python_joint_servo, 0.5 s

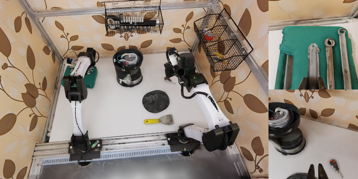R joints 10 65 67 -32 -9 -6, 349 -216 304, 81 31 -50, 35 -94 0, 6. L joints -7 136 123 -68 -45 -84, 506 369 116, 20 70 -68, 98 -19 9, 14. Camera -190 -1 956, 52 -2 -86, -8 -100 -2
right.servo_j([0.167, 1.134, 1.161, -0.552, -0.150, -0.097])
right.gripper.move(0.006)
left.servo_j([-0.128, 2.377, 2.155, -1.185, -0.787, -1.461])
left.gripper.move(0.014)

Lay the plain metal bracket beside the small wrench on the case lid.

left.servo_j([-0.121, 2.422, 2.088, -1.176, -0.811, -1.469])
left.gripper.move(0.000)
